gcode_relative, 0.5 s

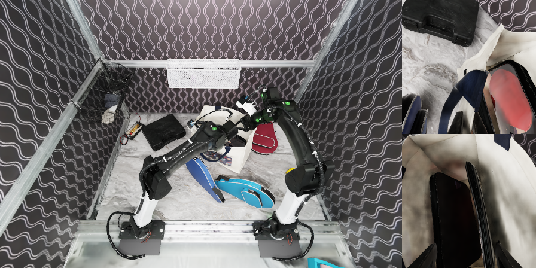R 411 -147 280, 33 60 -73, 73 -65 -20, 60. L 356 40 234, 63 33 -71, 68 -68 29, 11. Camera -123 38 883, 62 0 -79, 0 -100 0

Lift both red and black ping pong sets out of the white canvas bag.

T1 G91 G1 X-3.4 Y19.9 Z-14.2 A-3.0 B1.2 C3.8 S60.1
T2 G91 G1 X0.0 Y0.0 Z0.0 A0.0 B0.0 C0.0 S5.8
